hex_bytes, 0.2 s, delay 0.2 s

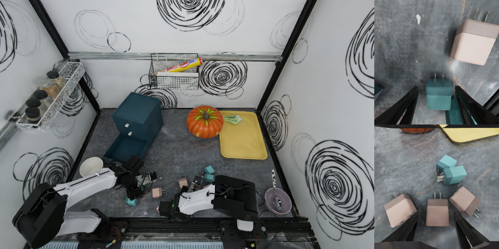R 46 854 283, 29 68 68, 92 1 -40, 65. L -228 861 293, 15 99 7, 39 1 -92, 68. Camera 887, 1 77 64, 100 -1 0

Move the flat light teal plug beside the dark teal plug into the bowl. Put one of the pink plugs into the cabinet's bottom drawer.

803804801808801810B887FA7FD803800800800EB3
